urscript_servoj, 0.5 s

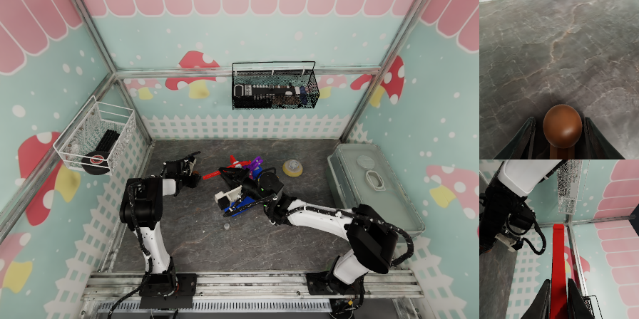R joints 51 93 56 41 -6 -84, 304 103 293, 54 84 5, 4 -9 100, 17. L joints 2 115 58 11 18 16, 479 274 14, 68 -28 -68, -36 -93 3, 52. Camera -115 47 883, 63 -1 -78, -1 -100 0
servoj([0.8907, 1.6287, 0.9711, 0.7087, -0.1061, -1.4687]) # right
rq_move(209) # right
servoj([0.0360, 2.0053, 1.0057, 0.1966, 0.3176, 0.2737]) # left
rq_move(112) # left

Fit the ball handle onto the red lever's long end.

rq_move(240) # right
servoj([-0.0225, 2.0906, 1.4614, -0.6239, 0.1442, 0.3343]) # left
rq_move(111) # left
